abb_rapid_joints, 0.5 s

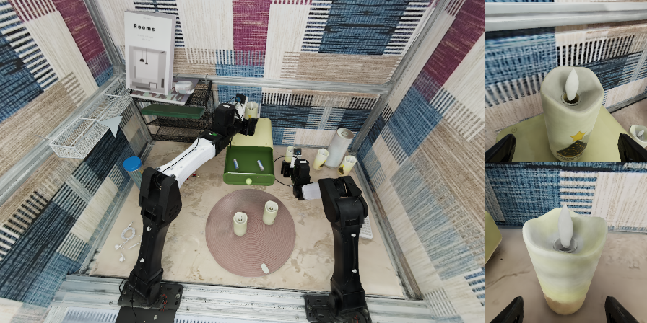R joints 11 130 71 41 8 3, 587 -203 55, 94 6 -32, 6 -100 0, 71. L joints -26 124 118 -5 -1 0, 603 29 303, 89 -40 -22, -41 -91 1, 86. Camera -99 6 817, 66 3 -75, 7 -100 1
T_ROB_R: MoveAbsJ [11.3,130.2,71.2,41.4,8.3,3.3], vmax, fine, tool0;
T_ROB_R: g_MoveTo 71.1;
T_ROB_L: MoveAbsJ [-25.6,124.3,117.7,-5.0,-0.8,0.3], vmax, fine, tool0;
T_ROB_L: g_MoveTo 85.8;

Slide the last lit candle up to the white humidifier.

T_ROB_R: MoveAbsJ [10.6,138.1,84.4,33.6,7.6,3.2], vmax, fine, tool0;
T_ROB_R: g_MoveTo 71.5;
T_ROB_L: MoveAbsJ [-25.6,139.2,143.9,-16.5,-0.4,0.5], vmax, fine, tool0;
T_ROB_L: g_MoveTo 86.5;
